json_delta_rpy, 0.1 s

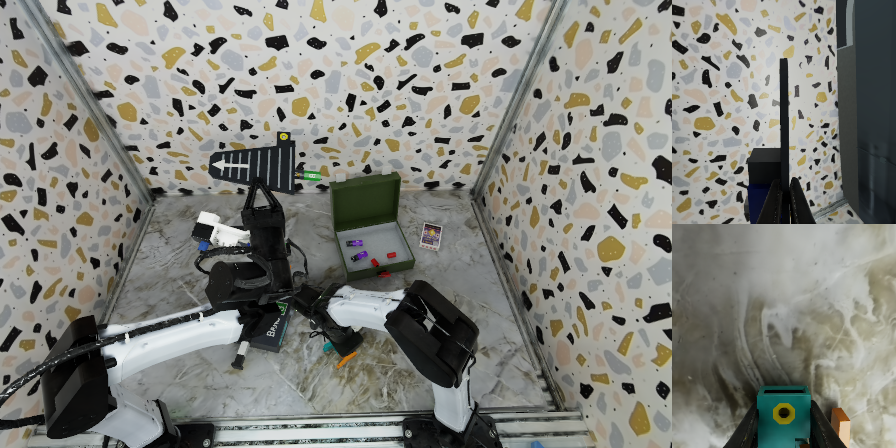R 215 -90 18, 12 -20 -97, -83 -55 1, 34. L 322 71 464, 91 20 37, -34 -13 93, 5. Camera -119 -55 884, 64 -2 -77, -3 -100 0

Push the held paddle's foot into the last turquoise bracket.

{"right": {"position": {"x": 0.2, "y": 0.3, "z": 2.5}, "rotation": {"roll": 0.0, "pitch": -0.3, "yaw": 0.1}, "grip": 0.00}, "left": {"grip": 0.00}}
